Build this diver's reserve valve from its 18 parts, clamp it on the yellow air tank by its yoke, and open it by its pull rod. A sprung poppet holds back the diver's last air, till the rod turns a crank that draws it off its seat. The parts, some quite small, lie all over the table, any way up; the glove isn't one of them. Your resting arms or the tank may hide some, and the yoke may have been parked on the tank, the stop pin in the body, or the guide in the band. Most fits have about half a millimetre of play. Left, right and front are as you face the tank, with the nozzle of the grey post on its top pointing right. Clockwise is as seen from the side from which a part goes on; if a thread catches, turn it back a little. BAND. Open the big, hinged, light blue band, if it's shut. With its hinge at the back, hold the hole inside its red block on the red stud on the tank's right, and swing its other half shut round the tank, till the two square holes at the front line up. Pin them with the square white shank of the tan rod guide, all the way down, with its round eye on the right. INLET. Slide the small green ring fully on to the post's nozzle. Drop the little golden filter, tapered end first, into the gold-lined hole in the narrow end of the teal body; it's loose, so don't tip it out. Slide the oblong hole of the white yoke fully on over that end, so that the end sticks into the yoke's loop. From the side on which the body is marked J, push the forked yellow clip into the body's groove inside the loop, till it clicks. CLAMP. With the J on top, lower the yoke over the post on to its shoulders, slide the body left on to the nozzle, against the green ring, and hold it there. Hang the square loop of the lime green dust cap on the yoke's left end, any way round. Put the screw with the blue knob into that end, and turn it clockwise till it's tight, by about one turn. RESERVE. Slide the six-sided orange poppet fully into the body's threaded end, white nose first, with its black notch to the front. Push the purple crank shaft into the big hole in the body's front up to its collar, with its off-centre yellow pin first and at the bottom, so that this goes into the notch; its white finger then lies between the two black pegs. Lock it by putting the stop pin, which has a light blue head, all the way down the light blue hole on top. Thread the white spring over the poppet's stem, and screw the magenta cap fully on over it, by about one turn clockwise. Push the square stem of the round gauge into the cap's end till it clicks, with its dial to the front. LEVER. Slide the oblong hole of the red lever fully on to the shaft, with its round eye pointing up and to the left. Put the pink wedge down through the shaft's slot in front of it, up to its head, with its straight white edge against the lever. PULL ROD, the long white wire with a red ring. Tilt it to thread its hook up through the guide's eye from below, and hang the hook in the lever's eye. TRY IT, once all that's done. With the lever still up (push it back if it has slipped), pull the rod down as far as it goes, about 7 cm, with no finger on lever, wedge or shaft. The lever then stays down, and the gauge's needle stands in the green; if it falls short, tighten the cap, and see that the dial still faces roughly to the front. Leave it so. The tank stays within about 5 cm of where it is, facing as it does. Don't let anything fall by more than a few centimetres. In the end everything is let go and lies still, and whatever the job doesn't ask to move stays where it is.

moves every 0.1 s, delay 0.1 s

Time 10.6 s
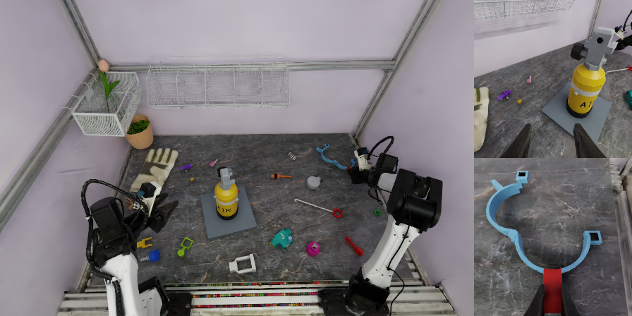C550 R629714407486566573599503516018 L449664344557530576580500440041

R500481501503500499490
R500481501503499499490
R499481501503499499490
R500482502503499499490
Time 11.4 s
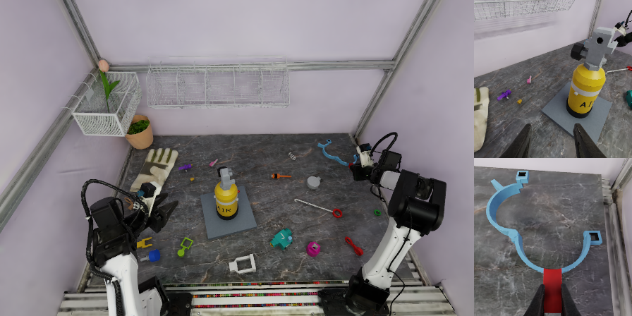C550 R629709407487565575599501516018 L449664344557530576580500440041

hold
R495493496498497501490
R491485493496495501490
R479463488498489500490
R470443486501483499490
R457430482504477498490
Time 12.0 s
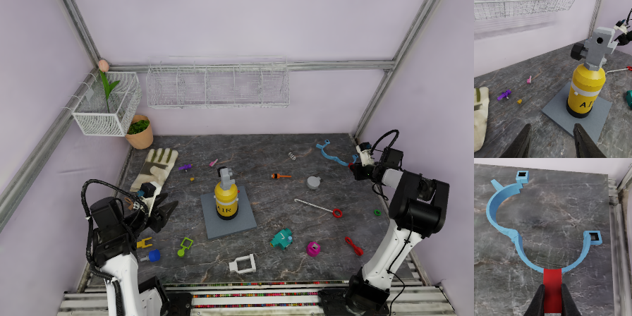C550 R626703405483566573598502521018 L449664344557530576580500440041

R449429480506474498490
R443450478504475499490
R441471477501478501490
R444485480500482502490
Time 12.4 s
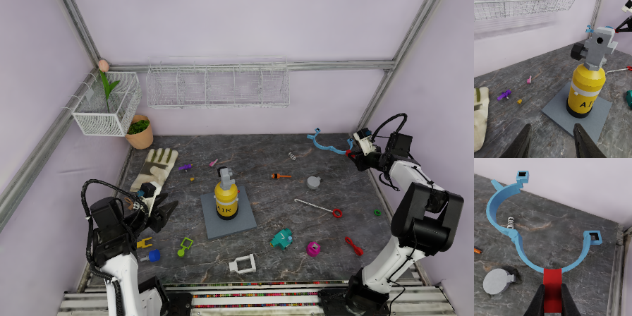C550 R612679401468560574590494544018 L449664344557530576580500440041

R448489482499484502490
R450489482500485502490
R451488482500486503490
R446487479501485503490
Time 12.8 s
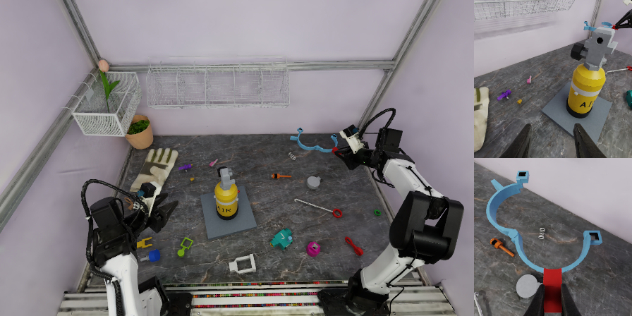C550 R595671398455557569581492559018 L449664344557530576580500440041

R442486475500484503490
R434483469500482504490
R429481465501481505490
R429482459501480505490
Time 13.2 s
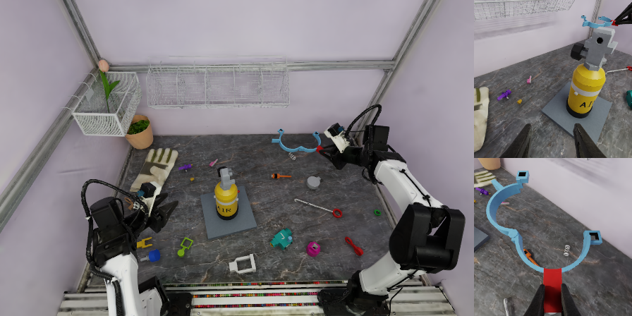C550 R576663391442553563569490572018 L449664344557530576580500440041

R430483456500479505490
R440486457499482505490
R449490460498484504490
R458495462497486504490
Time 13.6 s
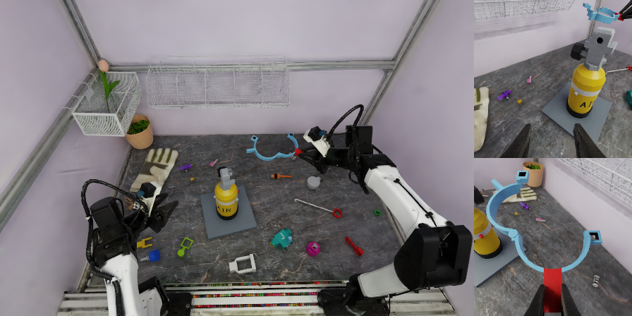C550 R552653379427546551550486585018 L449664344557530576580500440041

R462497463497487503490
R465498462496487503490
R465497460496487503490
R463495453497485504490 L508499498492502494500
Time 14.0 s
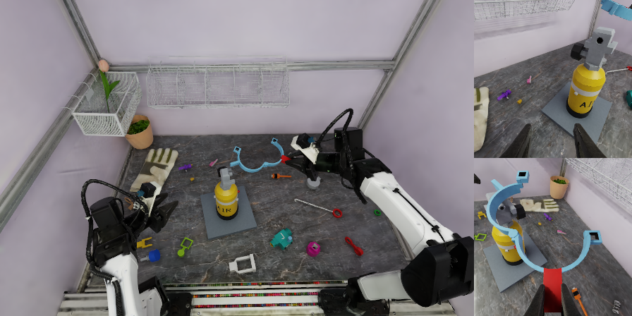C550 R539648367419543540537485592018 L449664344557530576580500440041

R460494446497483504490 L515497496485504488500
R460492436497481504490 L526485492475506481500
R460489431497480504490 L533473490468508477500
R467491431496480504490 L542460483459509473500
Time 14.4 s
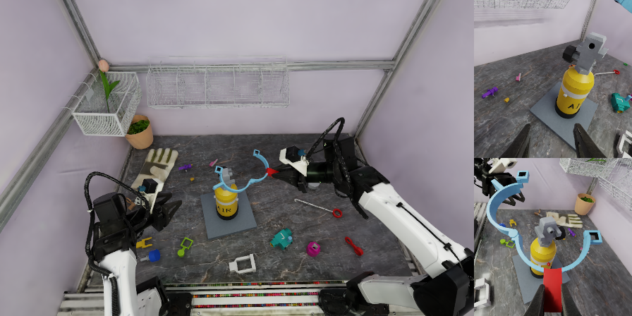C550 R525642349410538523518482597018 L454662343564533569576485437041

R473494434496481503490 L548454477451510471500
R481498446496485502490 L552451470445510472500
R485499455496487501490 L553451464441511475500
R490499466496491501490 L551453459441510480500
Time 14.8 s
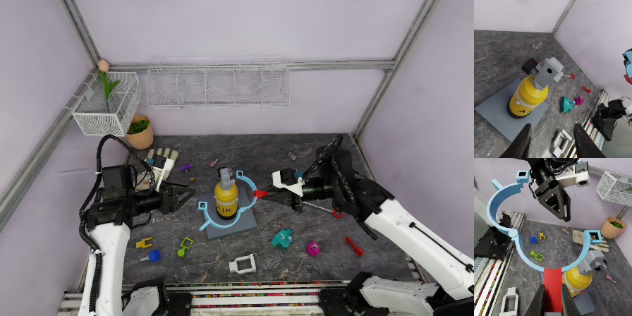C550 R516635327405532504497480598018 L469646340581539544559443443041

R492500472496492500490 L549454456441510485500
R496504484496496499490 L542462460451508491500
R498507493496498498490 L535468466460507495500
R499510500495500498490 L526479472470504497500
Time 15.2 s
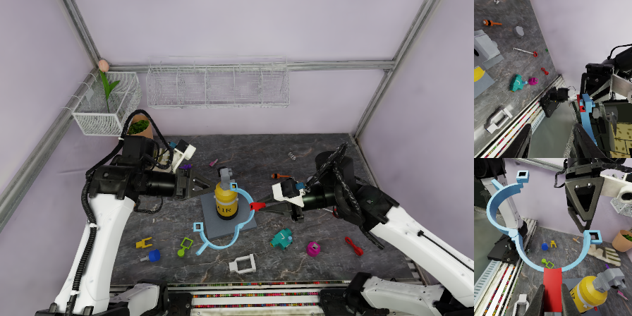C550 R514632318405530496489478597018 L486630330590542514544416468041

R499510501495501498490 L521484477478503498500
R498510501495501498490 L512492485484501498500
R498510501496501498490 L505495492490500499500
R498508501497501498490 L501496497494499499500
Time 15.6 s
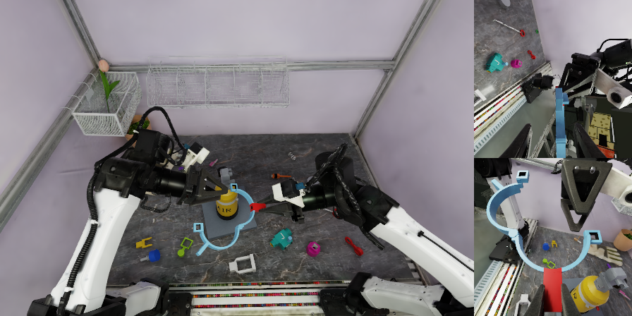C550 R514632318405530495489480597018 L492626324591542502541411483041

R499506502 L501496497496500499500
R499504502 L501496497497500499500
R499504502 L501496497
R499503503 L500497498
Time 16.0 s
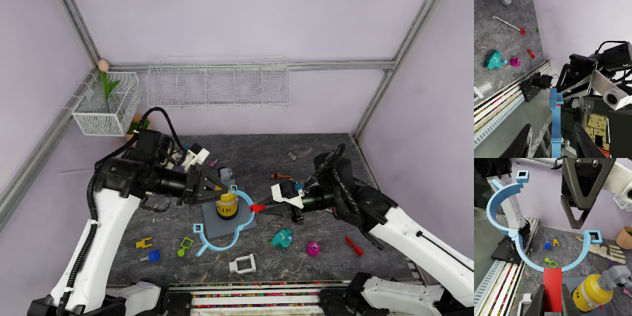C550 R514633318405531495489482598018 L492626324591542502541410486041

R499502503 L500497498
R499501502 L500499498
hold
hold
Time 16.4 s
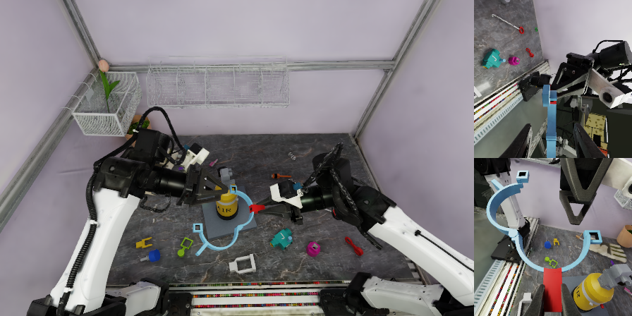C550 R513634318405531495489483598018 L493625323591541501541410487041

hold
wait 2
L506504501500501499500
L512507502500502498500
L518510502500502497500
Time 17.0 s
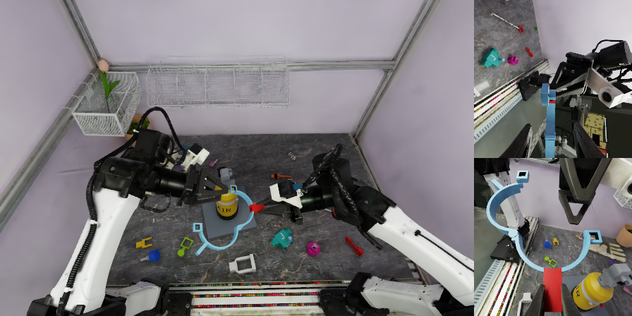C550 R513634318405531495489483598018 L493626323591541500540409488041

L520510503501502497500
L521507503503500497500
L520505505504499497500
L514502506505498498500
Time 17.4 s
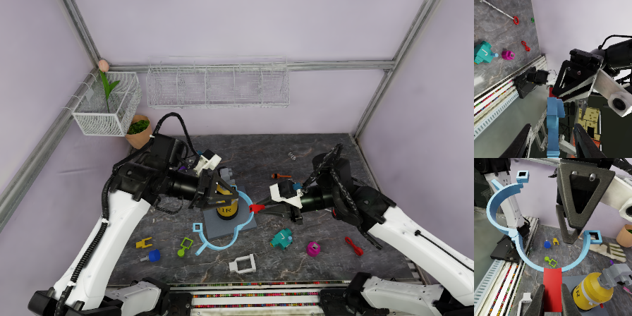C550 R513634318405531495489483598018 L500630322592538494537408490041

L512501508505497499500
L512502508505496500500
L510503506504496500500
L508503506504496500500
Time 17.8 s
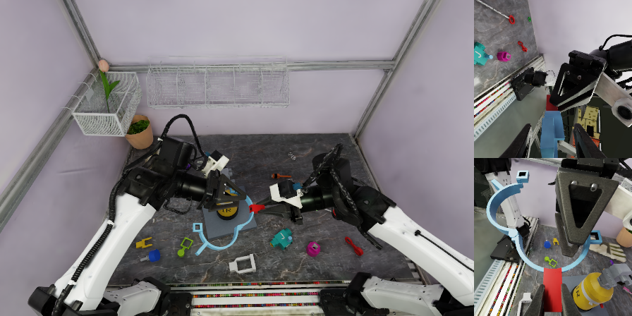C550 R513634318405531495489483598018 L504631322593537493536407489041

L507501506505496500500
L507501505505497500500
L508502505504497500500
L508503505504496500500
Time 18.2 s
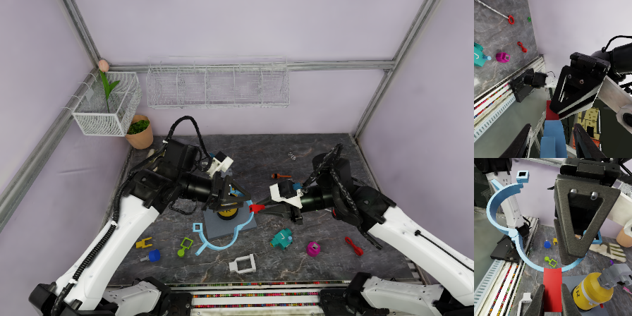C550 R513634318405531495489483598018 L507632323593537493536407489041

L507503505504496501500
L505501505504496501500
L502499506505496500500
L500499506505497500500
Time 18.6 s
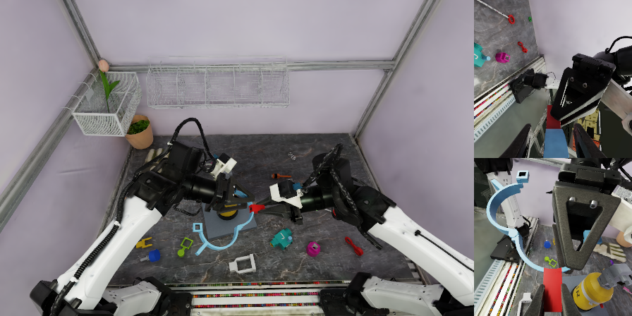C550 R513634318405531495489483598018 L509633323592538494537408489041

L500499505505497500500
L500499504504497500500
L500499504504497500500
L500499503504498500500
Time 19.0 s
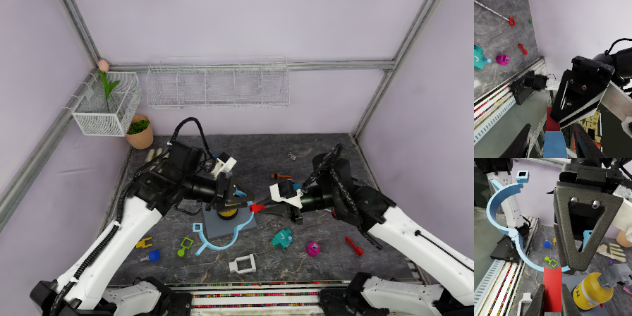C550 R513634318405531495489483598018 L509633323592538495537408489041

hold
hold
hold
hold
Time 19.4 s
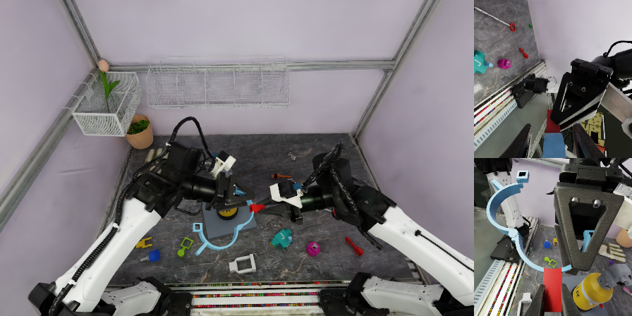C550 R513634318405531495489482598018 L509633324593538498537408487041

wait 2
L498499501
L497498503
L496497504
L496497503
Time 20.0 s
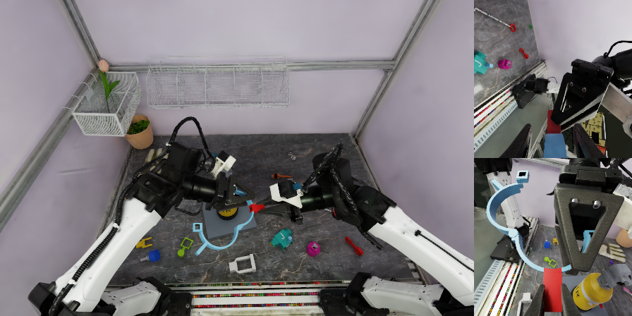C550 R513634318405531495489482598018 L509633324592538498537408486041

L496496503
L498496502
L499497501
L499498501
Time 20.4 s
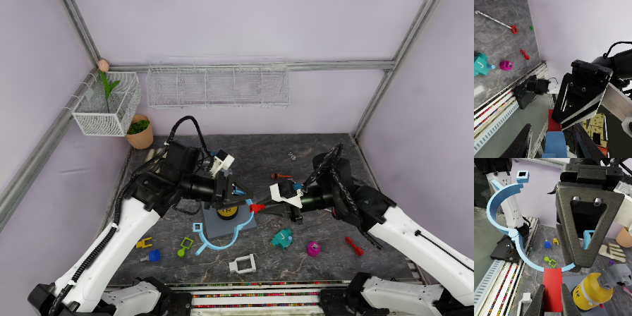C550 R513634318405531495489482598018 L508633325592538499538409485041

L499498501
L500498501
hold
hold
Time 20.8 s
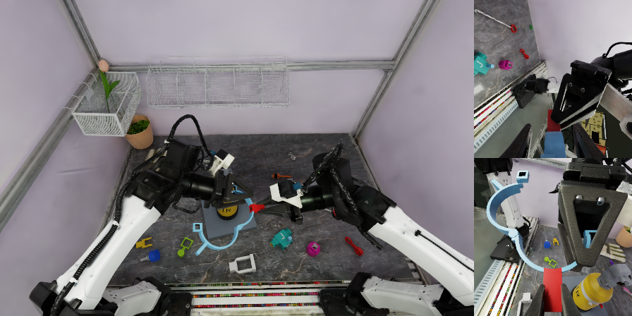C550 R513634318405531495489482598018 L508632325592538498537408486041

hold
L500500501500499500460
L500500501500499500460
L500500501500499500482
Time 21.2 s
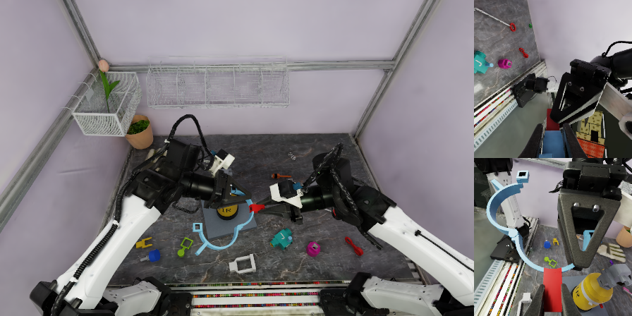C550 R513634318405531495489482598018 L508632325592538497537408486017

L500499501500499500486
L500499501500499500486
L500499501500499500486
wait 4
R500501500500499500517
R500501500500499500517
R500501500500500500515
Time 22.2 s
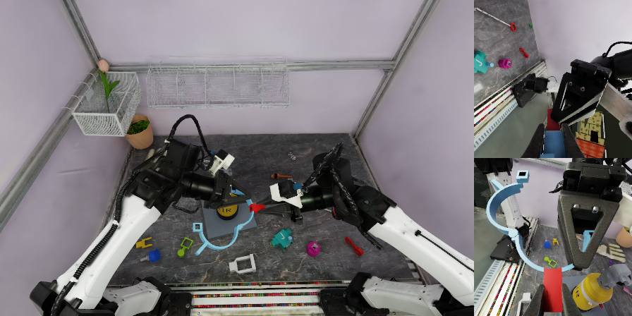C550 R513634318405531495489482598026 L508632325592538497537408487016

hold
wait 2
R508498501
R514496501
R518494500
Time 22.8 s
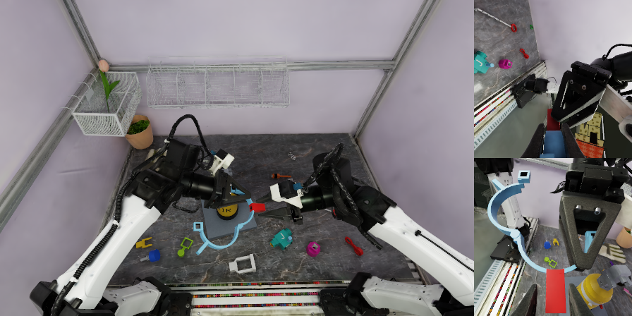C550 R514634319405531495489482598034 L508632325592538498538408488016

R517493498
R515494495
R513497495
R513499496
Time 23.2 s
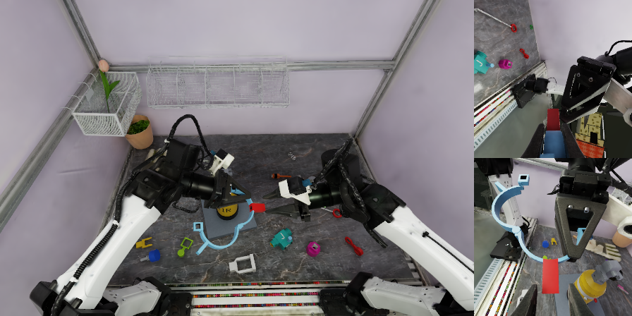C550 R518632320405530496490481598034 L508632325592538498538408487016

R513499497
R513498496
R512498496
R509498495
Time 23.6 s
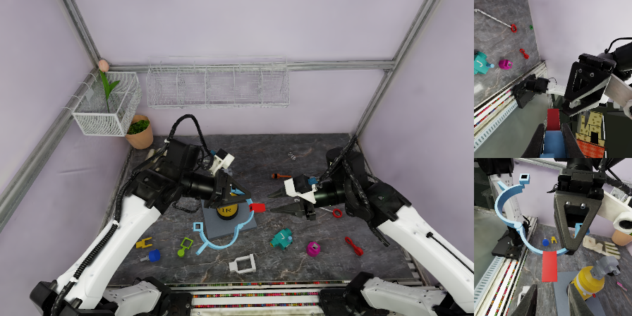C550 R521631320405531496490481598034 L508632325592538498538408487016

R506499495
R505500495
R504500496
R504500497
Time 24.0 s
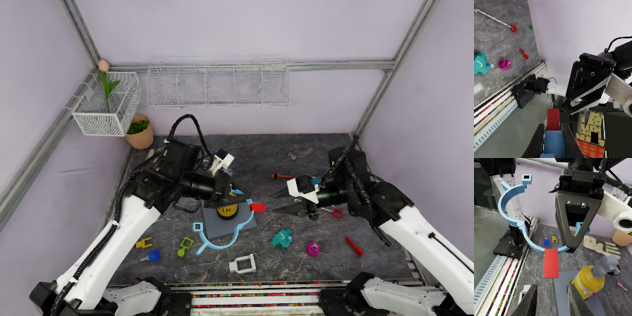C550 R522631320405531495489481598034 L508632325592538498537408487016

R504500497
R503499497
R502500498
hold
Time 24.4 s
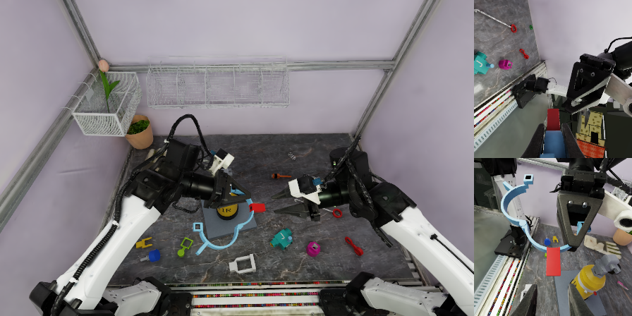C550 R523631319405531495489482598034 L508632325592538498537408487016

hold
hold
hold
L499501502511502499490
L498501504522503498490
